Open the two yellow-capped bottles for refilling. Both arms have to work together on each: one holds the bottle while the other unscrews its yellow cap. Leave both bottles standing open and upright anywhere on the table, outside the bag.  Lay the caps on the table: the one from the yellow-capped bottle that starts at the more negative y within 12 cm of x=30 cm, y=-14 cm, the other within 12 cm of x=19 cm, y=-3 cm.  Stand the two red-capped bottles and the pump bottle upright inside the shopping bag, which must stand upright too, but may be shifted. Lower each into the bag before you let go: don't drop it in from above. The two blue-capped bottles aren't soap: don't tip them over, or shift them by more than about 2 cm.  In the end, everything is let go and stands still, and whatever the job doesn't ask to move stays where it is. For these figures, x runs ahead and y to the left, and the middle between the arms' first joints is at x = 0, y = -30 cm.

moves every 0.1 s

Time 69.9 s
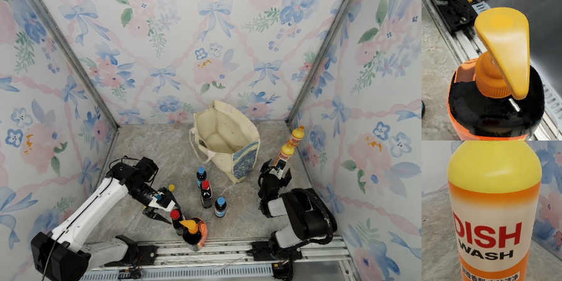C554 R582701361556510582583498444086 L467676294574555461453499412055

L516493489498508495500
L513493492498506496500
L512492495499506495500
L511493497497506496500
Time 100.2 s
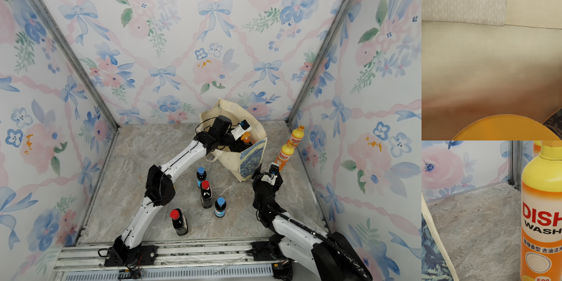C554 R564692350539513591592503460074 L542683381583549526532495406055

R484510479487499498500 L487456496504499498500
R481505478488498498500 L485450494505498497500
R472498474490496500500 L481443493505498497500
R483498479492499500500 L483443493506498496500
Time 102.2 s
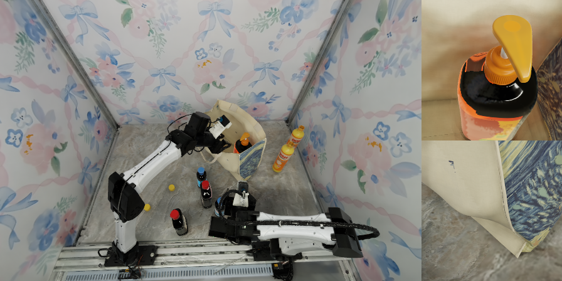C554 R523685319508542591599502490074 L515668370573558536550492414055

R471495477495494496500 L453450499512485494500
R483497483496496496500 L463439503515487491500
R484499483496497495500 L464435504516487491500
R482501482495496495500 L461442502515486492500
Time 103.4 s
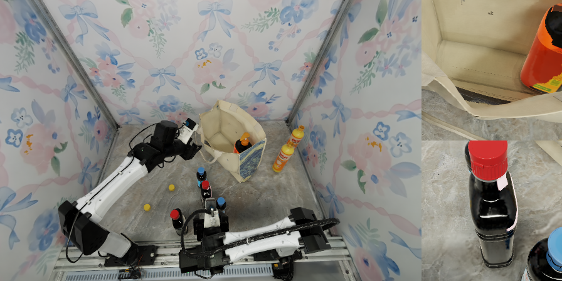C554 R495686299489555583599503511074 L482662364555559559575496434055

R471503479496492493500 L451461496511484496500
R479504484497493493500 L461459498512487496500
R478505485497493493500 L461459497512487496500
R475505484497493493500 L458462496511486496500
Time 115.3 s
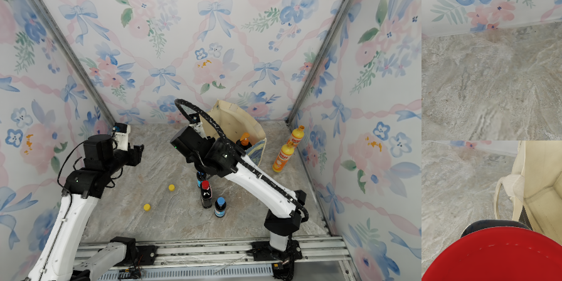C554 R486639348484559579597496523035 L426650353512553584599500485055

R498493504503502503490
R499497502
hold
hold
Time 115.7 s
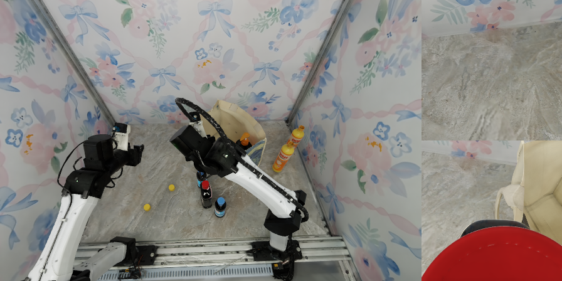C554 R486638349484557580598497522035 L426650353512553584599500485055

hold
hold
R508495511501500500490
R516488522502501500490
R519485527
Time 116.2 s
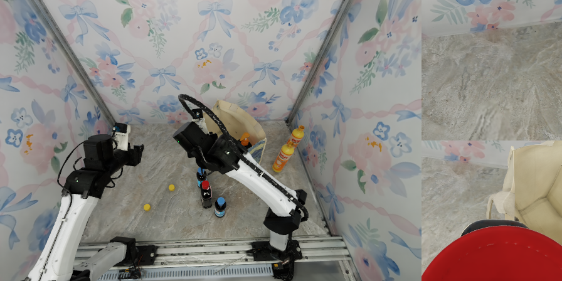C554 R488637351486556581598497520035 L426650353512553584599500485055

R520485530502501501490
R517490529501499500490
R515495530500497500490
R513503533499497500490
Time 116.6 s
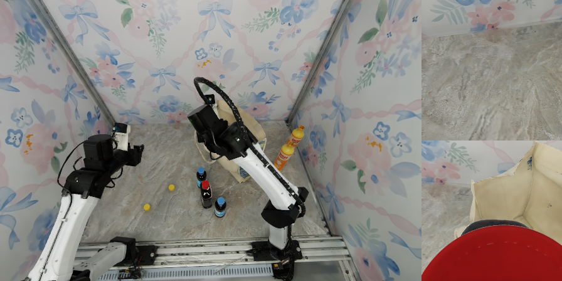C554 R498632365492553584599496512035 L426650353512553584599500485055

R511508535498497501490
R507511534498497501490
R502520532497497502490
R499525531496497502490
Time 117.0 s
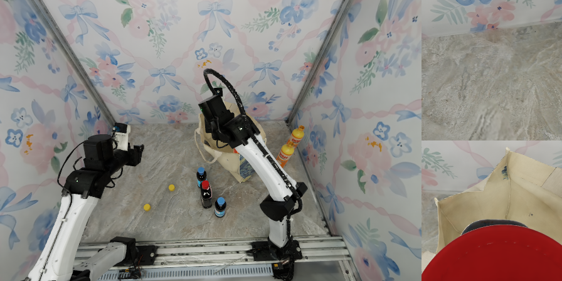C554 R505637377498555583600495506035 L426650353512553584599500485055

R498528529496498503490
R497532529496498503490
R496536529496499503490
R496537528496499503490
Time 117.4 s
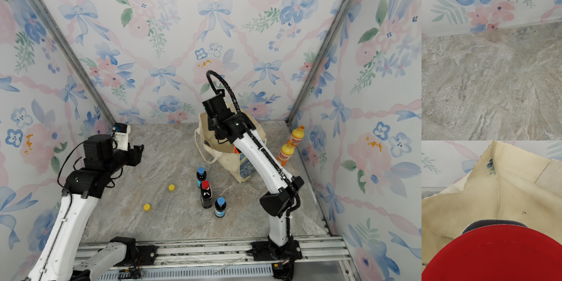C554 R508647386502559581600494502035 L426650353512553584599500485055

R495537528496499504490
R495537528497500504490
R496537527497500504490
R496538527497500505490
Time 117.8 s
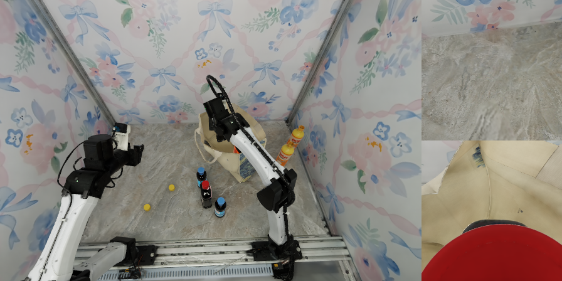C554 R510657394506561579600493498035 L426650353512553584599500485055

R496538526497500505490
R496538526497501505490
R496539525497501505490
R495540524498501506490
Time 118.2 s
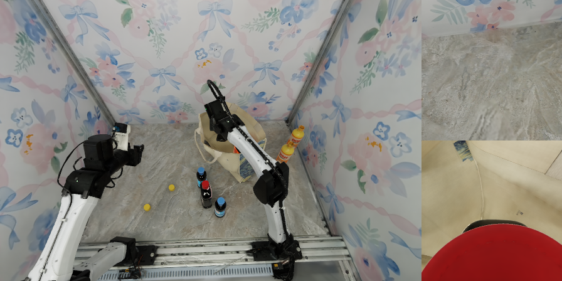C554 R512671403510564576599492493035 L426650353512553584599500485055

R495538522498501506490
R495538522498501506490
R494538523498501506490
R493531518499500505490
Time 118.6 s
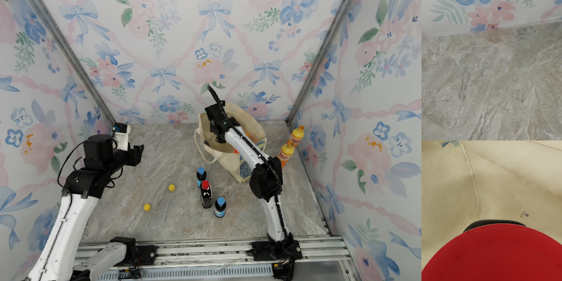C554 R513684410513566574599492489035 L426650353512553584599500485055

R492530516499499505490
R491525515500499506490
R492517512501499506490
R492519510500498506490
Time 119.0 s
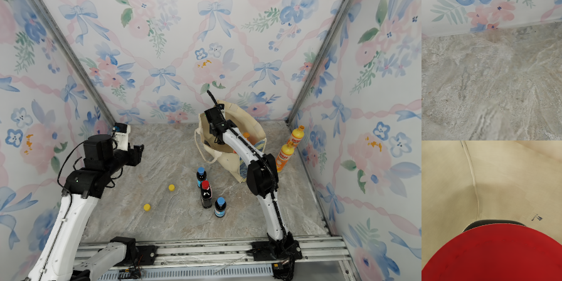C554 R512692414514566574599493488035 L426650353512553584599500485055

R492518507500498505490
R492519506499498505490
R492520504499498504490
R493519502498498504490
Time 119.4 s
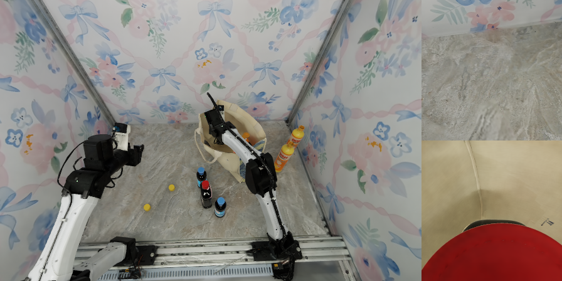C554 R512696417514565574599494487035 L426650353512553584599500485055

R494517500498497504490
R494515499499497504490
R494514499499497504490
R495513499499498504490
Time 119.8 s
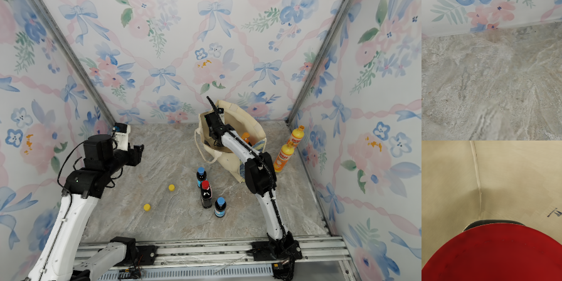C554 R512701417514566574599493487035 L426650353512553584599500485055

R494508500499497504490
R494505500500497505490
R494505499499497504490
R494506498498497504490
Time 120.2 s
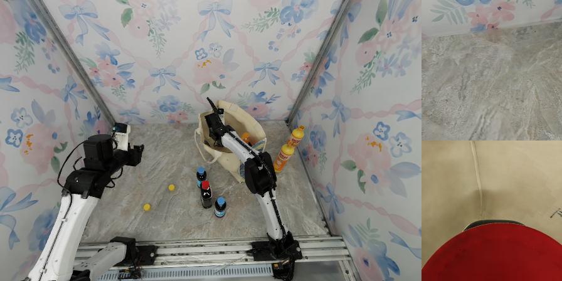C554 R512702417514565574599494487035 L426650353512553584599500485055

R494503498498497504490
R494504498498497504490
R495503498499498503490
R496503497499498503490
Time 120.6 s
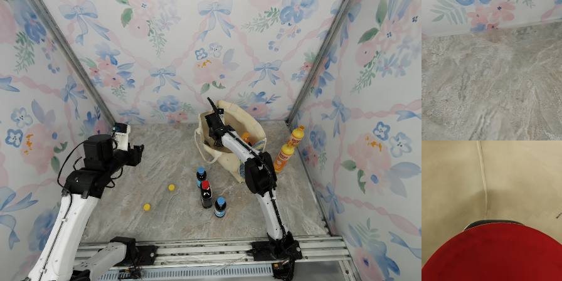C554 R511702418512566574599496488035 L426650353512553584599500485055

R497503497
R497503496
R498502495497499500490
R499502494497499500490
R499502495497499500490
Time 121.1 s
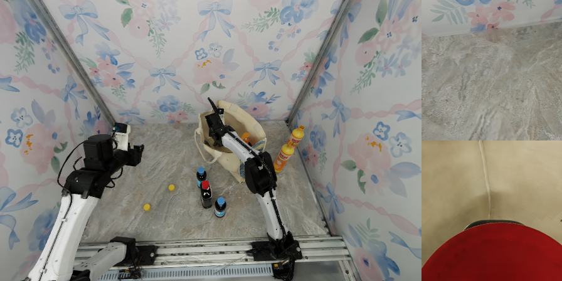C554 R511702418511565575599498488035 L426650353512553584599500485055

R499502495497499500490
R500502495
R500502495
R500502495
